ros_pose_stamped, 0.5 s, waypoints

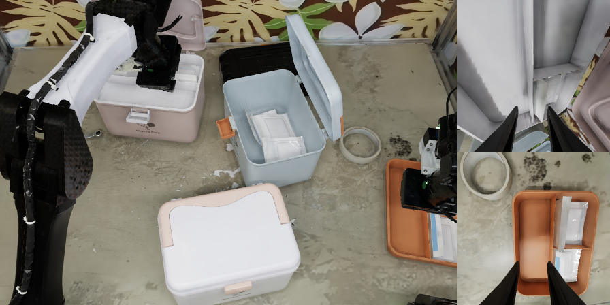R 244 -350 75, 28 -7 -96, -21 -98 0, 43. L 501 116 141, 32 -20 -93, 92 -16 35, 45. Camera -98 16 789, 54 -2 -84, -3 -100 0
right_pose: {position: {x: 0.2441, y: -0.3503, z: 0.0750}, orientation: {x: 0.983, y: -0.105, z: 0.147, w: 0.017}}
right_gripper: {position: 0.0430}
left_pose: {position: {x: 0.5008, y: 0.1156, z: 0.1411}, orientation: {x: 0.758, y: 0.624, z: 0.064, w: 0.181}}
left_gripper: {position: 0.0448}

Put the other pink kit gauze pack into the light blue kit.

right_pose: {position: {x: 0.2443, y: -0.3503, z: 0.0750}, orientation: {x: 0.983, y: -0.105, z: 0.147, w: 0.018}}
right_gripper: {position: 0.0433}
left_pose: {position: {x: 0.5011, y: 0.1155, z: 0.1426}, orientation: {x: 0.756, y: 0.625, z: 0.066, w: 0.183}}
left_gripper: {position: 0.0410}
